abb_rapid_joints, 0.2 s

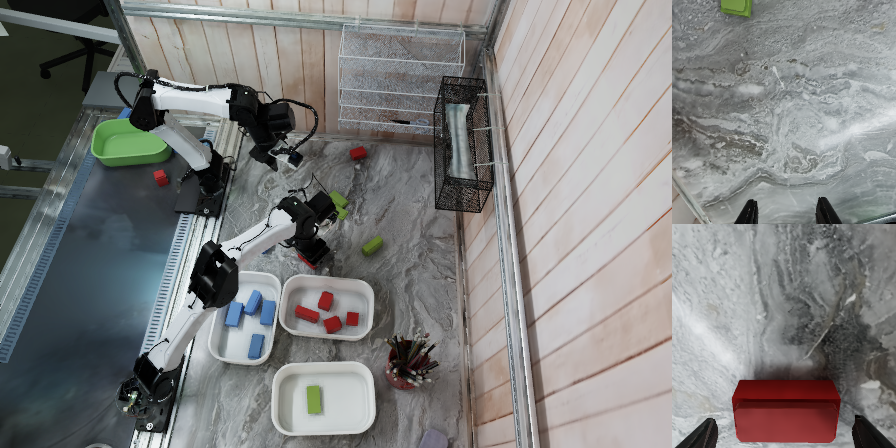R joints 51 146 134 -72 0 -2, 328 92 38, 6 8 -99, 79 -61 0, 78. L joints 4 65 55 -67 0 35, 217 322 145, 23 2 -97, -49 -86 -14, 34. Camera 451 -510 1233, -4 51 -86, 100 8 0
T_ROB_R: MoveAbsJ [50.8,146.0,133.7,-71.8,-0.2,-1.5], vmax, fine, tool0;
T_ROB_R: g_MoveTo 78.4;
T_ROB_L: MoveAbsJ [4.4,65.2,55.0,-66.6,-0.1,34.8], vmax, fine, tool0;
T_ROB_L: g_MoveTo 33.8;

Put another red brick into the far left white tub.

T_ROB_R: MoveAbsJ [50.9,147.0,131.6,-69.0,-0.2,-1.2], vmax, fine, tool0;
T_ROB_R: g_MoveTo 78.9;
T_ROB_L: g_MoveTo 32.6;
